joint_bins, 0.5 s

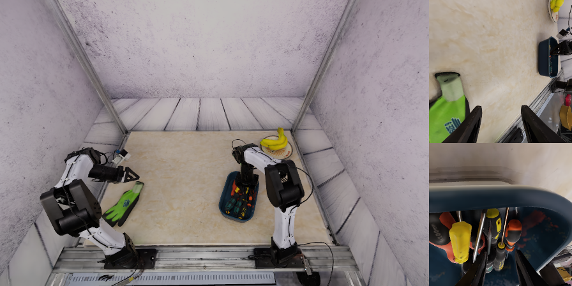R joints 20 115 83 -76 0 39, 283 -204 54, -27 -10 -96, -31 -93 18, 36. L joints 27 98 77 -77 42 40, 299 334 158, 22 -64 -74, -25 -77 59, 51. Camera -131 -44 889, 66 0 -75, 0 -100 -1

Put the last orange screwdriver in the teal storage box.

128 103 164 86 129 127 255 128 128 128 128 128 128 149
